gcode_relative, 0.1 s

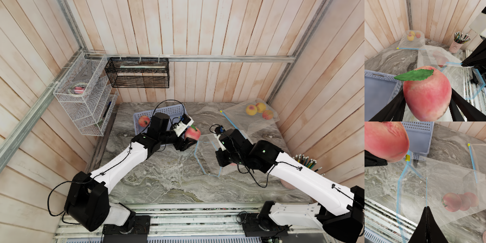R 233 -105 235, 53 23 -82, 41 -91 1, 1. L 314 19 249, 33 -84 -43, -91 -41 10, 72. Camera -117 72 882, 63 -2 -77, -2 -100 1

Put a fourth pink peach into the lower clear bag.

T1 G91 G1 X0.0 Y0.0 Z0.0 A0.0 B0.0 C0.0 S0.0
T2 G91 G1 X-2.7 Y-1.5 Z1.1 A-0.2 B0.3 C-0.3 S67.4
